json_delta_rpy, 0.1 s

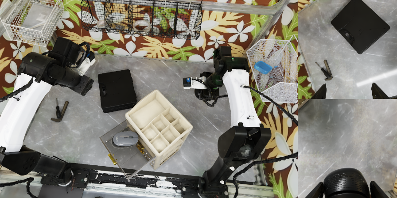R 376 -256 218, 22 18 -96, 97 3 23, 62. L 306 230 305, 45 -2 -89, -39 -90 -18, 66. Camera -91 -46 887, 52 2 -86, 9 -100 3

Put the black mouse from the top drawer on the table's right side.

{"right": {"position": {"x": 6.2, "y": -6.1, "z": -10.6}, "rotation": {"roll": -0.5, "pitch": 1.3, "yaw": -1.2}, "grip": 0.23}, "left": {"grip": 0.70}}
